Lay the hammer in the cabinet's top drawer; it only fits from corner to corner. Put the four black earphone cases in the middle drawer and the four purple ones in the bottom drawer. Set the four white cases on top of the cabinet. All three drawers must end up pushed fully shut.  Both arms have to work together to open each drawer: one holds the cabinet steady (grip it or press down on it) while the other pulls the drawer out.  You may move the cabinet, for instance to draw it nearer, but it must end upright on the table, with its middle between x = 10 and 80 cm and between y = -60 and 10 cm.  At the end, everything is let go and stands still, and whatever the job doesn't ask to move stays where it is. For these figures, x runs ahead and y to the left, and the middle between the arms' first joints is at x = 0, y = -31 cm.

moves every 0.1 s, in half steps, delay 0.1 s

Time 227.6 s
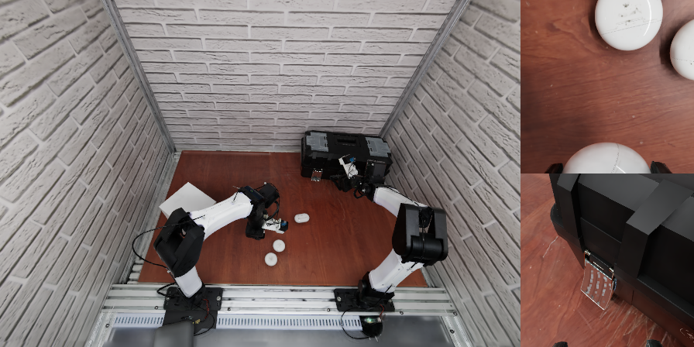C551 R590684398452551571584503555043 L505696337513599497484499401050

L428382514493496503490
L422416524493488503490
L421442529493482503490
L425466534493480500490
L426474537493478500490
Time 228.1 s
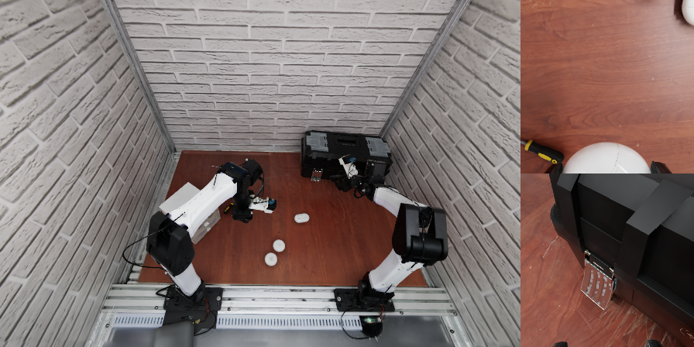C551 R590684398452551571584503555043 L492679346512599498494499400050

L430480541496478500490
L432482542497478498490
L429482539499478497490
L426480537499478497490
L425480534499478497490
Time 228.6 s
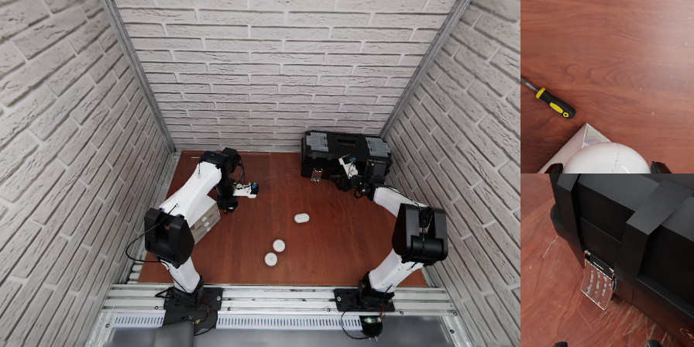C551 R590684398452551571584503555043 L476677355511599498514497401050

L425480531499478497490
L423482526499478497490
L423482523499480497490
L420482519499480497490
L420482516500480496490
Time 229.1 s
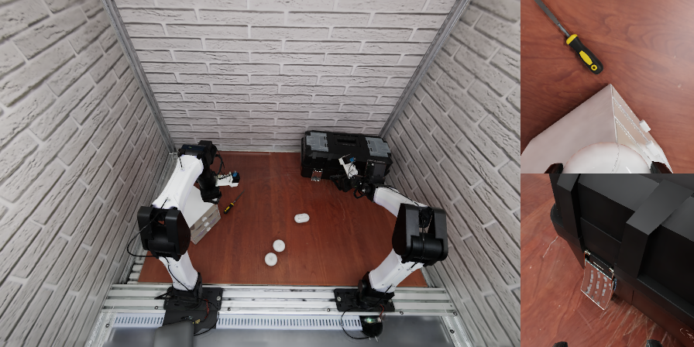C551 R590684398452551571584503555043 L459675363511599501533497406050

L419482513500478496490
L418484508500478496490
L424486505499480497490
L433488501499484497490
L448488501499488497490
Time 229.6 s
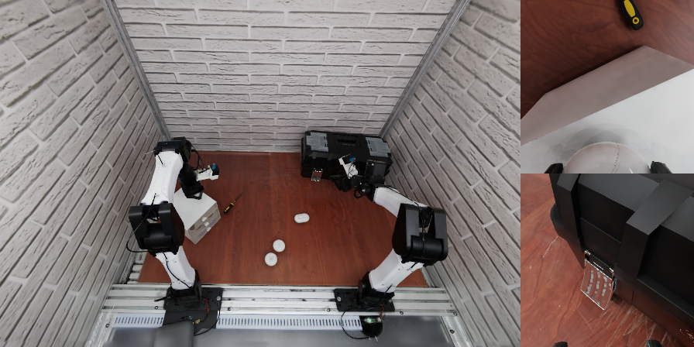C551 R590684398452551571584503555043 L440675366511599503549497413050

L463496503502492497490
L475504506
L481508507502498497490
L485512509
L488512509501498498490
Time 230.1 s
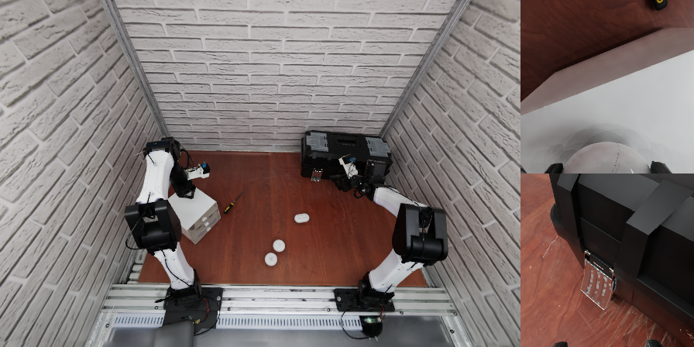C551 R590684398452551571584503555043 L433675366511599503555497416050

L489512507
L490512505502498497490
L487514506
L488512504
L493508503
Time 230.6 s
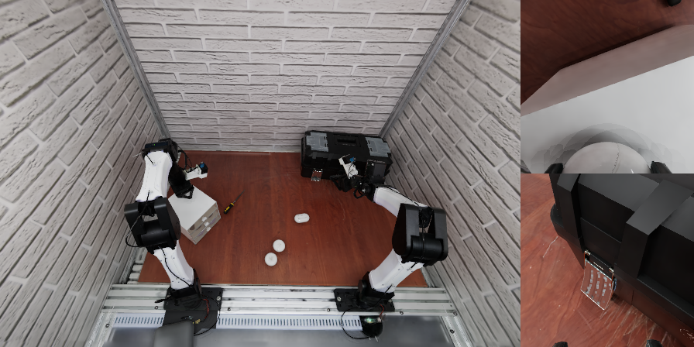C551 R590684398452551571584503555043 L430678368511599504557497418050

hold
hold
hold
hold
hold
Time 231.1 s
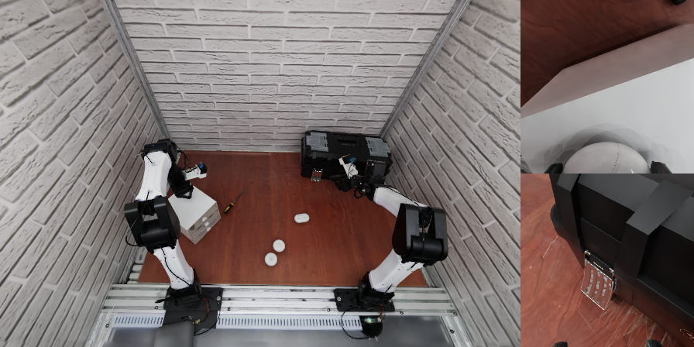C551 R590684398452551571584503555043 L430679368512599504557497418050

hold
hold
hold
hold
hold
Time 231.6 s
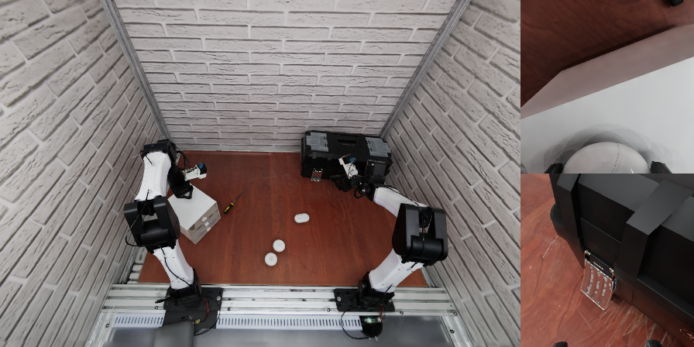C551 R590684398452551571584503555043 L430679368513599504556496417050

L500498500499498502514
L500498500499498502512
L500498500499498502510
hold
hold
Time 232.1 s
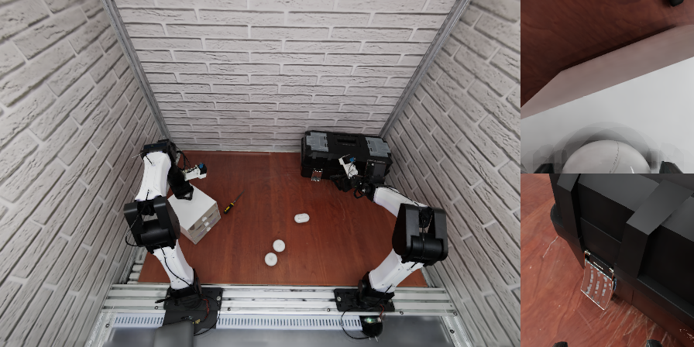C551 R590684398452551571584503555043 L430679368513599504556496417061

hold
L503466502506498501500
L510434504511498502500
L538432507512500503500
L568448504508500502500
L564472495
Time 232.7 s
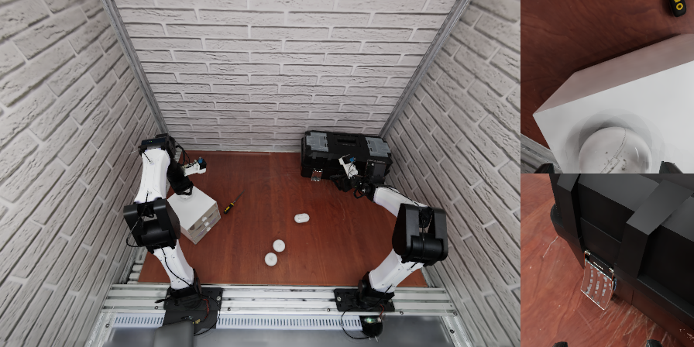C551 R590684398452551571584503555043 L432672370512599509557500418060

L565484490
L565490490503494502500
L575498490503494502500
L587504488
L585506491504494500500
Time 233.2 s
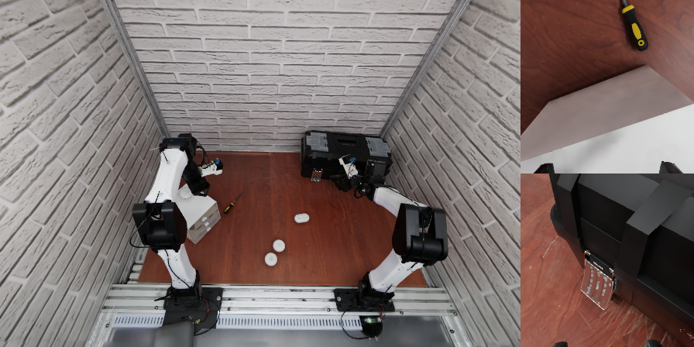C551 R590684398452551571584503555043 L448673369512599505555497417060

L581506491506492501500
L579504490506492501500
L579506483506492501500
L578504480507492500500
L576506476507492500500
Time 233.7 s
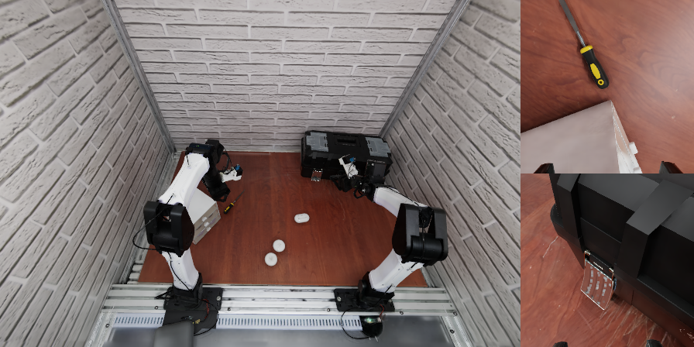C551 R590684398452551571584503555043 L466678365511599502555495417060

L575504473509492501500
L576506472509492501500
L574506468509492501500
L570506466510492499500
L569508465508492498500
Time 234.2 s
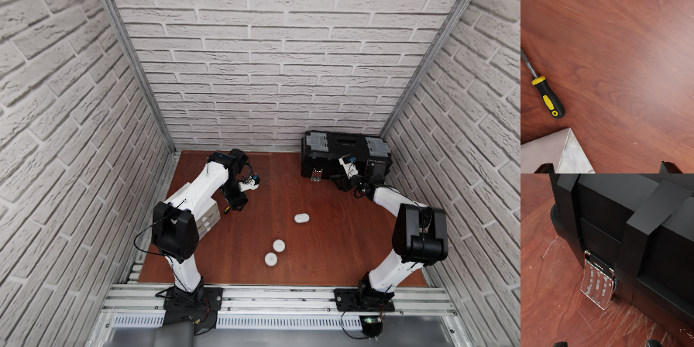C551 R590684398452551571584503555043 L481681358510600501555495417060

L567508459508492498500
L567508457508492498500
L564508453508492498500
L561508451509492496500
L558508449509490496500
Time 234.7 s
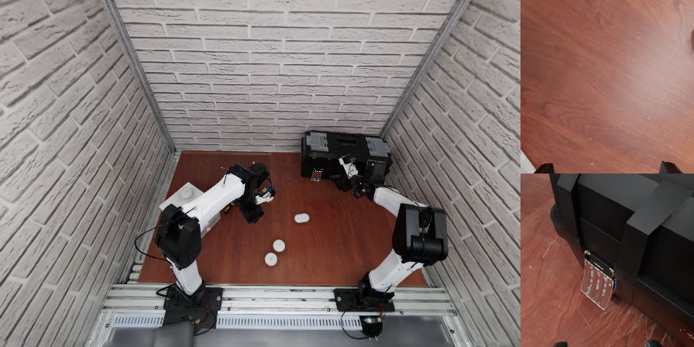C551 R590684398452551571584503555043 L497686346509600499555495417060

L554508446509490496500
L552508445510490495500
L550510442510492495500
L548510441510492495500
L545510438510492495500
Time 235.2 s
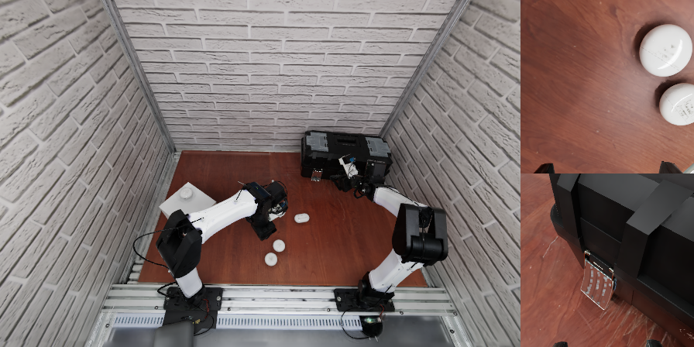C551 R590684398452551571584503555043 L506691334508600499556495417060

L539512440510490495500
L534510445509490494500
L526506462509490494500
L519510477510492492500
L511514486509494494500
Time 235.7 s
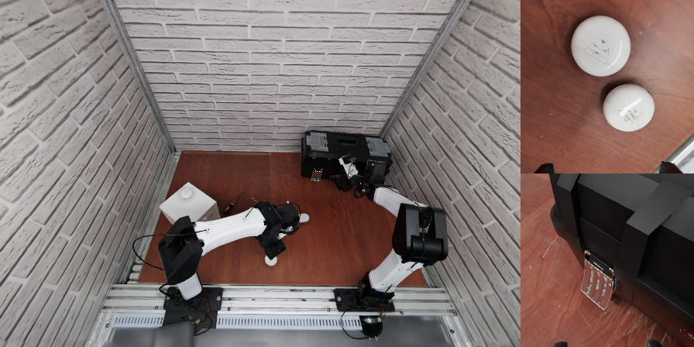C551 R590684398452551571584503555043 L514695319507600500557496418060

L509516489509494494500
L512512491509496494500
L513508494510498492500
L509506496509498494500
L508504498509498494500
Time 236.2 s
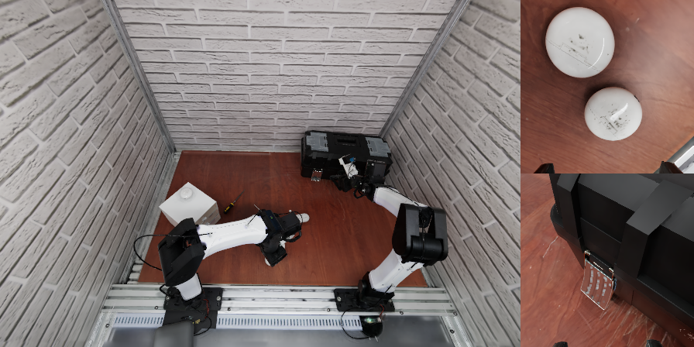C551 R590684398452551571584503555043 L515700315508600501559496419060

L508504498509498494500
L508504495509500494500
L506502499508500495500
L505496503508500495500
L506492506508500495500
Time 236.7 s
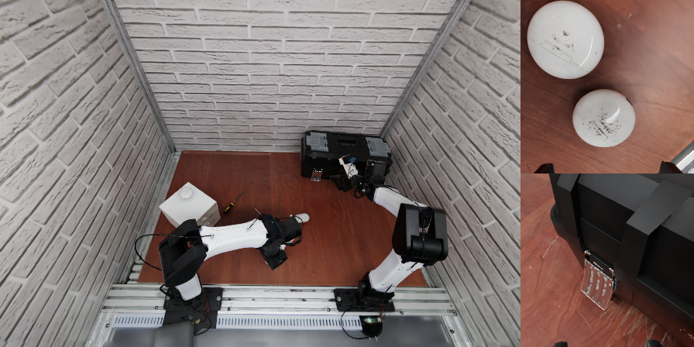C551 R590684398452551571584503555043 L516703313508600501559496419060

L504492505508500495500
L504492505508500495500
L503492507508500495500
L501492506507500497500
L500494504
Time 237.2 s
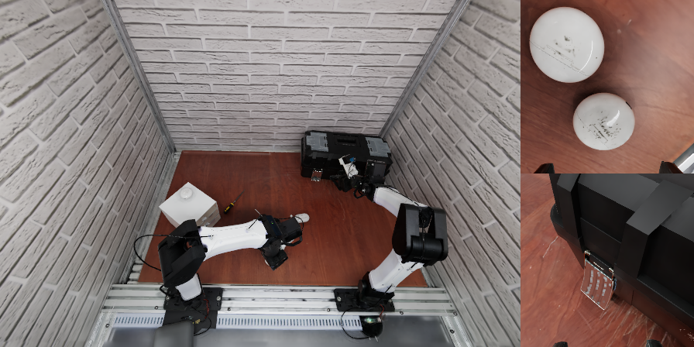C551 R590684398452551571584503555043 L516702314509600503559497419060

hold
hold
hold
hold
hold
L504522500500500500513
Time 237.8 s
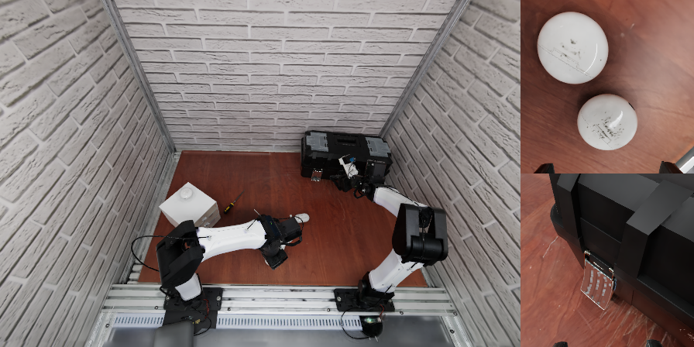C551 R590684398452551571584503555043 L516702314510599505559498419060

L505540503500500500513
L505544503500500500507
L509546505
L510544506
L509544505
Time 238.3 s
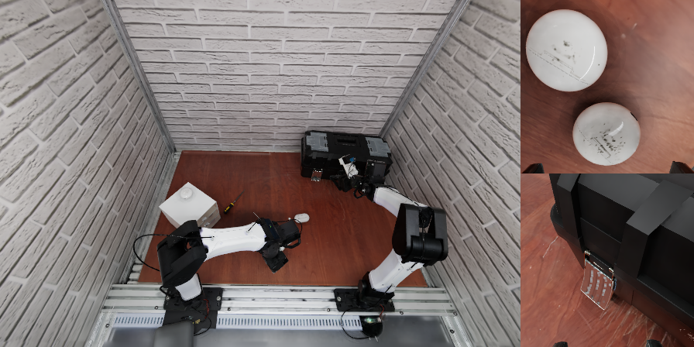C551 R590684398452551571584503555043 L516706314511599505559498419073

L506540506
L506534506
L506532506
L502534504
L500534504
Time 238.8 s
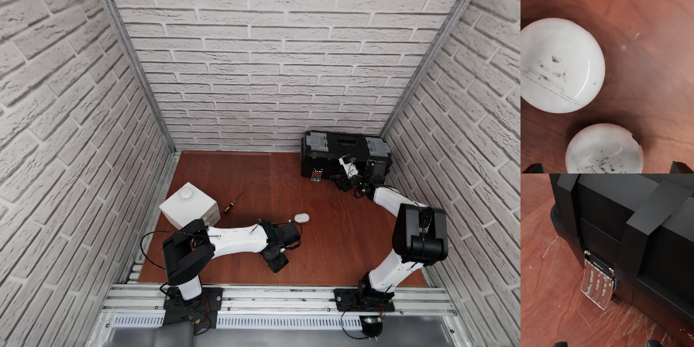C551 R590684398452551571584503555043 L518711315512599506559498419073

L498532503
L500524504
L498520503
L498516503
L496516502
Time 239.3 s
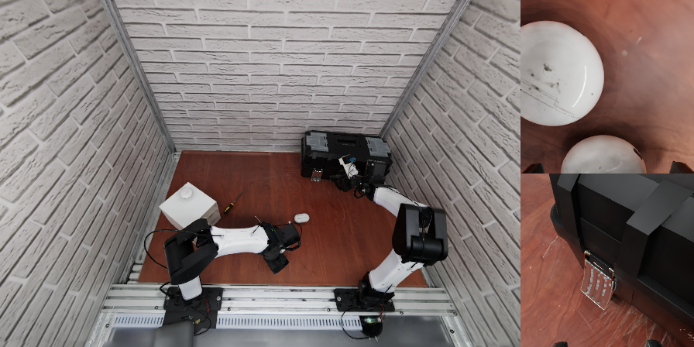C551 R590684398452550571584503555043 L518713315512599506559497419073

L494518501497500505500
L494518501497500505500
L497514501
L497508501
hold
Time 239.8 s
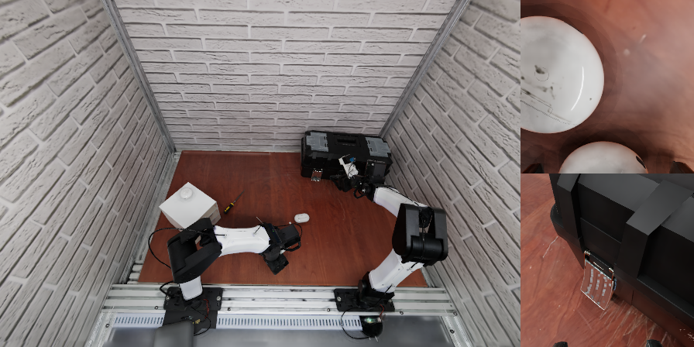C551 R590684398452550571584503555043 L518715315510599505559498419073

hold
hold
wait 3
L501500498500500500460
L501500498500500500460
L501500498500500500460
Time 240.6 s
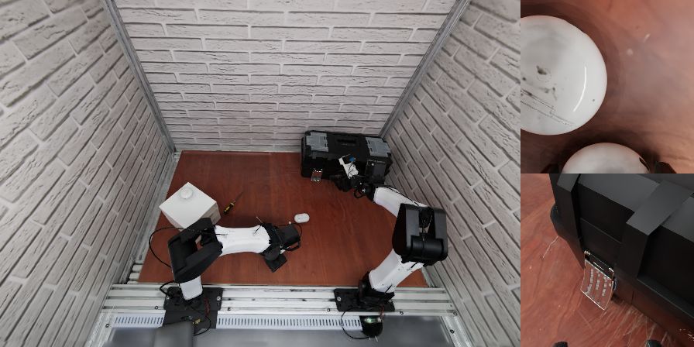C551 R590684398452550571584503555043 L517715315510599505559498419052

L501500498500500500460
L501500498500500500460
L501500498500500500460
L491462506
L480426513
L470382522
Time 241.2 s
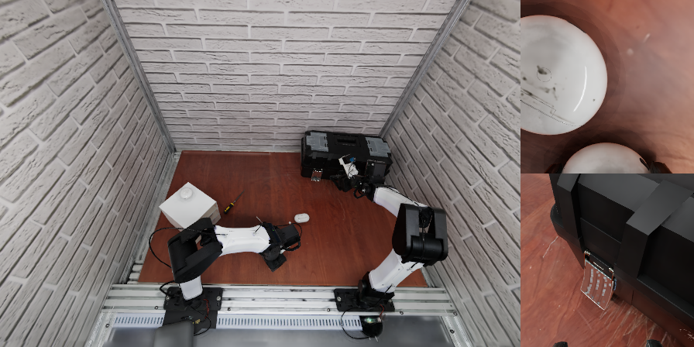C551 R590684398452550571584503555043 L517715315510599505559498419050

L464348527
L453348534
L436364536
L425408541495506509490
L423440544493508507490
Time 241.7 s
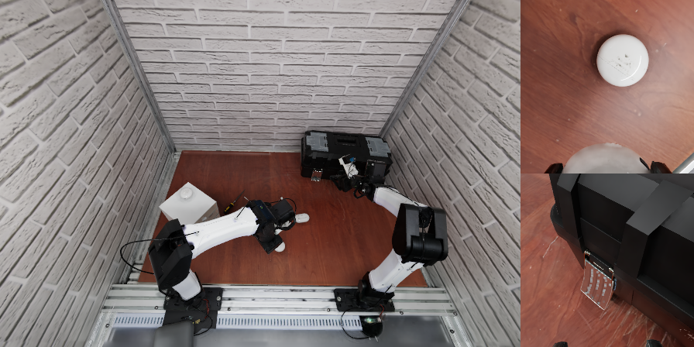C551 R590684398452550571584503555043 L513692324514599508561498421050

L427458547493510507490
L451468531495510504490
L457468532497512501490
L454472537498510499490
L442472549498508499490
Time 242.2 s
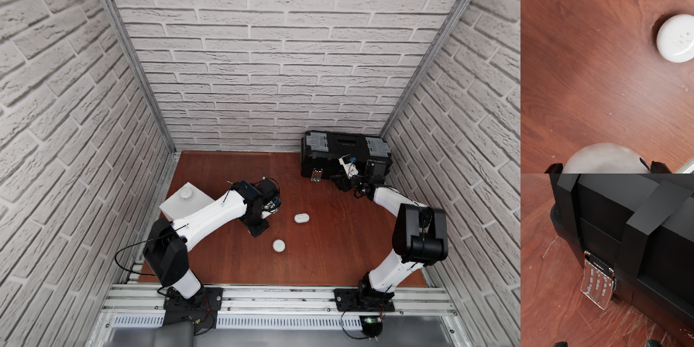C551 R590684398452550571584503555043 L499685335509599505561498421050

L455476538500508500490
L456476534498510499490
L451476531498512499490
L435472540498508499490
L450474532498508499490
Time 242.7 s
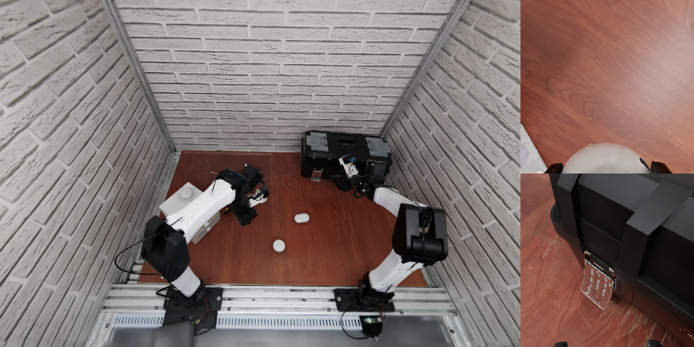C551 R590684398452550571584503555043 L488682344509600504561498421050

L451476526499510497490
L446476523498510496490
L432474526498510496490
L447474521499508497490
L450476516499510497490
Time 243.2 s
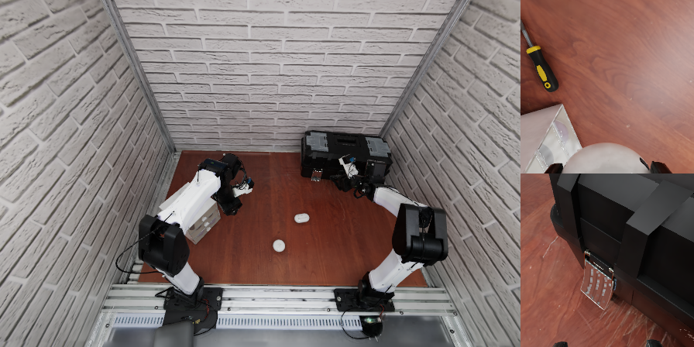C551 R590684398452550571584503555043 L474679352509600504561498421050

L444476510498510496490
L430474515499508494490
L443476512500508496490
L446478507500510496490
L450478502500512496490
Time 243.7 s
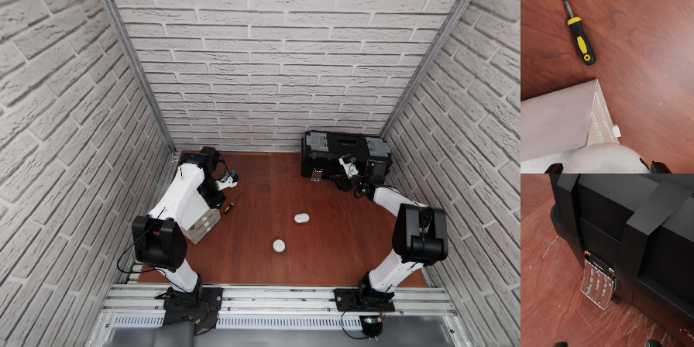C551 R590684398452550571584503555043 L461677356509600504561498421050

L444478503500510496490
L446478504500508496490
L469482500500508496490
L483494497499508494490
L487502494499506494490
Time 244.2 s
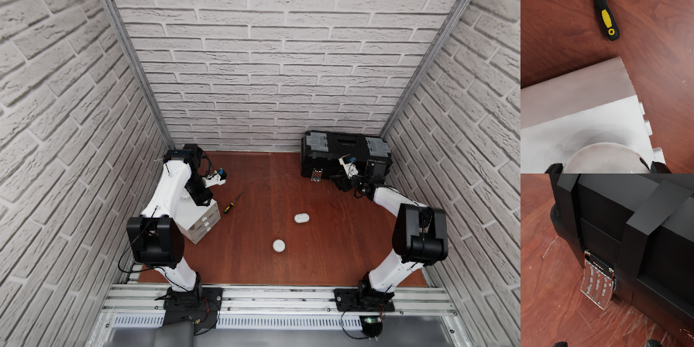C551 R590684398452550571584503555043 L450675358509599504559498419050

L487506494499506494490
L487510494499504494490
L491512495499504494490
L493512496500504496490
L494510499
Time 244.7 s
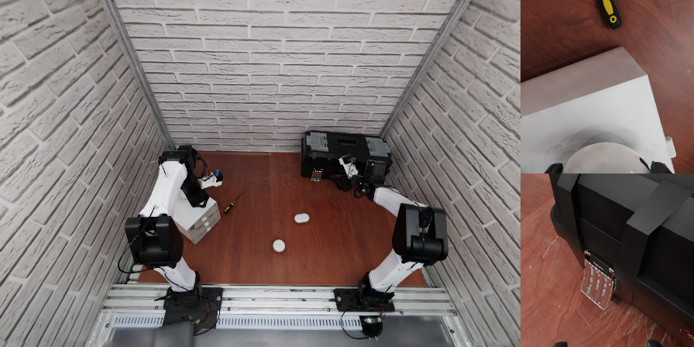C551 R590684398452550571584503555043 L446677357510599503558497418050

L494510499
L496504500
hold
L504498498
L507498497
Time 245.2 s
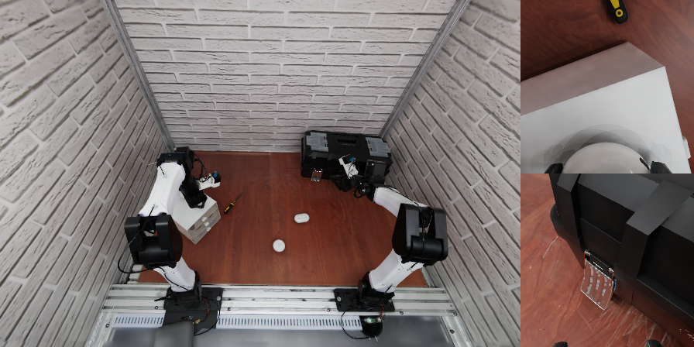C551 R590684398452550571584503555043 L444678358510599503557497418050

L507498497
L505498496
L504496498
L501496498
L501494498
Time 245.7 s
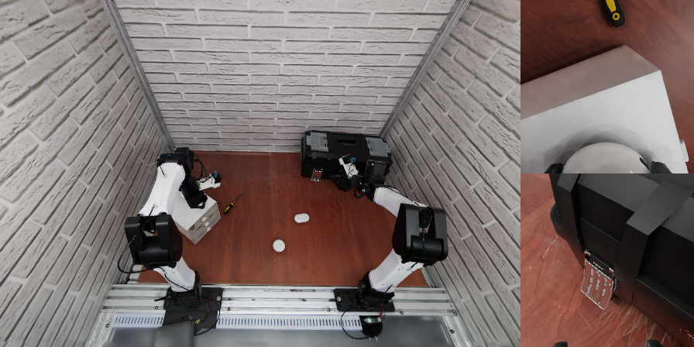C551 R590684398452550571584503555043 L445679358512599503556496417050

L501496498
L500496500
L498496499
L498496499
L498496499
L500496500
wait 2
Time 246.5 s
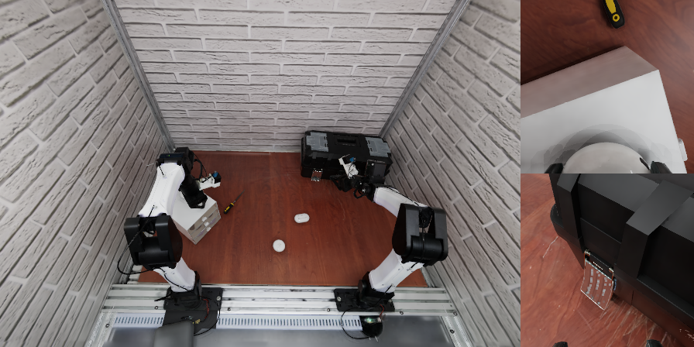C551 R590684398452550571584503555043 L445678358512599504556496417050

hold
L500500500500500500514
L500500500500500500512
L500500500500500500511
hold
hold
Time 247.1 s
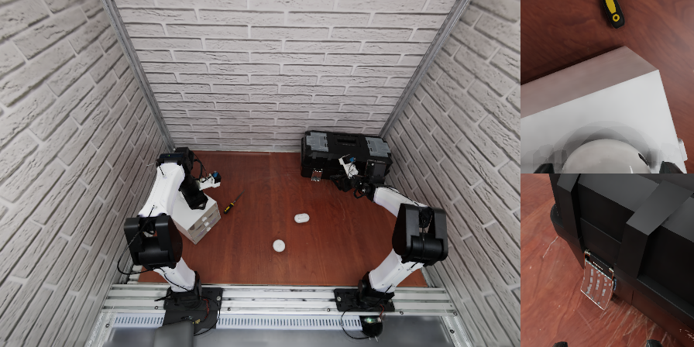C551 R590684398452550571584503555043 L445678358512599504556497417061

hold
L515478502
L529456506500498500500
L555464510
L578488510496494500500
L588520505490492501500
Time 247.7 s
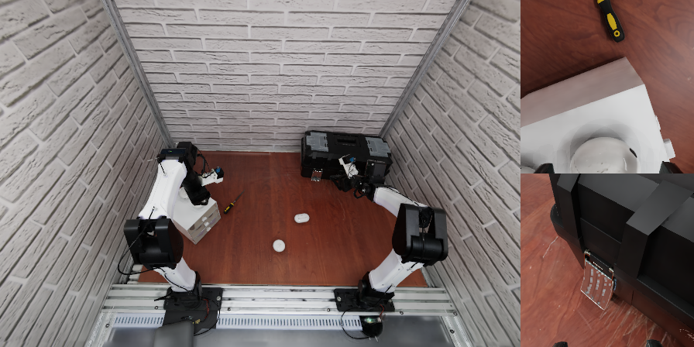C551 R590684398452550571584503555043 L450672359512599508555500417061

L558522505489490503500
L552528506491488504500
L558530510494486506500
L575534508497488505500
L564534507497490505500
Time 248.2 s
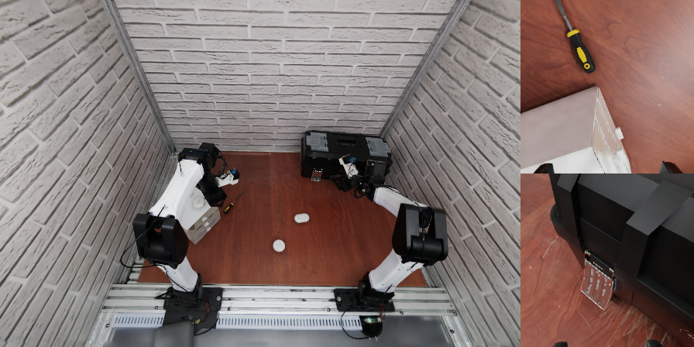C551 R590684398452550571584503555043 L465674358512599504556496417061

L561538504495488504500
L563542501496486507500
L574546498496486507500
L562542498497490505500
L559542496497488505500
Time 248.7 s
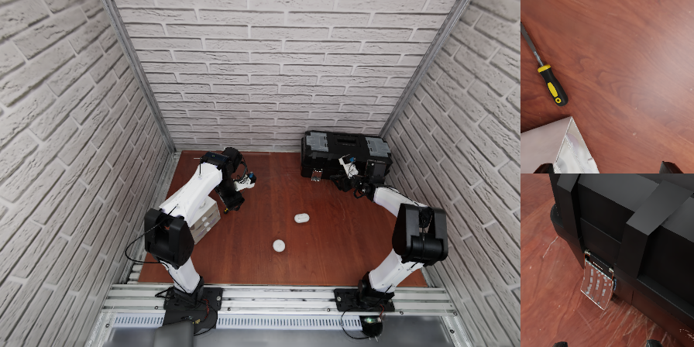C551 R590684398452550572584503555043 L480678356512599503557496418061

L564542492499486506500
L575544485499488506500
L563540489499490506500
L558540486499488506500
L560542483500486504500
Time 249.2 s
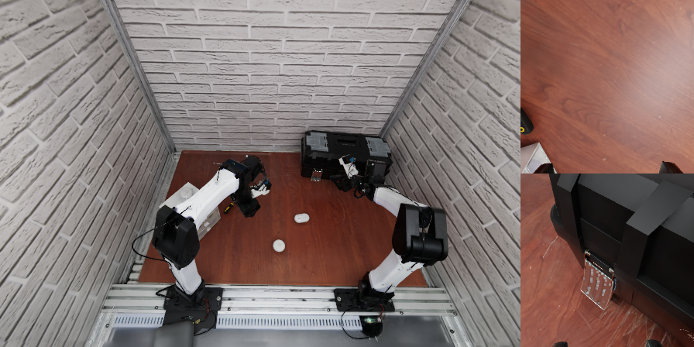C551 R590684398452550572584503555043 L493682352512599503558496419061

L570546475500486504500
L558542479500490504500
L556542478500488504500
L556542474501488506500
L566544465501488506500
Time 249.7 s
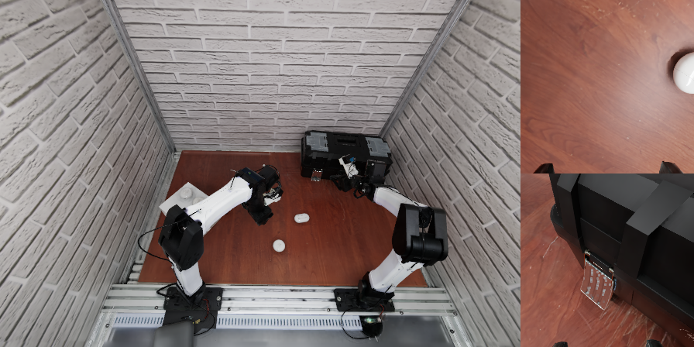C551 R590684398452550572584503555043 L505685345512599503561495421061

L556542471501490506500
L551542470501488506500
L549544467501486506500
L552546461501488506500
L548544464501490506500
